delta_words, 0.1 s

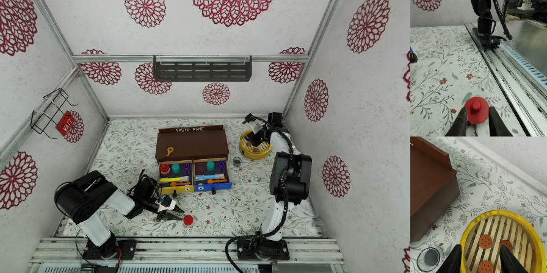R 222 750 630, -37 70 61, 79 -11 61, 43. L -116 838 262, 92 28 -26, -27 -1 -96, 25. Camera 894, -1 77 64, 100 1 0

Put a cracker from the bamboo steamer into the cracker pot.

R right 9 down 27 near 6 tipnear 15 ccw 3 tipright 7 open 1 L right 0 tipaway 0 open 1
